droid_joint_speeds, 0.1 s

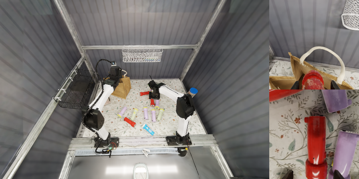R joints 26 112 91 -57 6 32, 380 -132 94, 21 0 -98, -10 -99 -2, 48. L joints -17 96 94 -18 -24 -9, 511 226 352, 94 15 -32, 16 -99 0, 37. Camera -133 62 875, 63 0 -77, -2 -100 -1

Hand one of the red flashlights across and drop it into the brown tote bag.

[0.00, -0.01, -0.01, 0.00, 0.00, 0.00, 0.49, 0.00, 0.00, -0.01, 0.04, -0.01, 0.00, 0.79]
